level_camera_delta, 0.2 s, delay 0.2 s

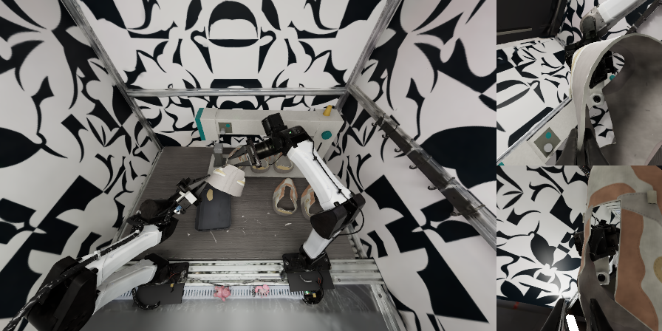R -50 414 348, -92 31 -22, 37 56 -74, 22. L -142 458 306, 79 -40 47, 60 67 -44, 5. Camera 802, 0 78 62, 100 -1 0

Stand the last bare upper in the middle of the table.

R477512502498504498499 L500500500500500500495
